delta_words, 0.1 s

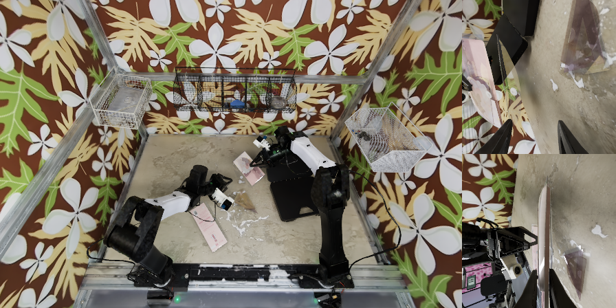R 105 721 514, -85 50 -14, 45 85 27, 13. L -9 775 447, 73 51 46, -42 86 -28, 49. Camera 882, 1 78 63, 100 -1 0

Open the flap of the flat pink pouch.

R right 3 down 6 away 12 tipaway 1 cw 5 tipright 4 close 13 L left 3 down 1 near 6 tipnear 1 ccw 1 tipright 1 open 1
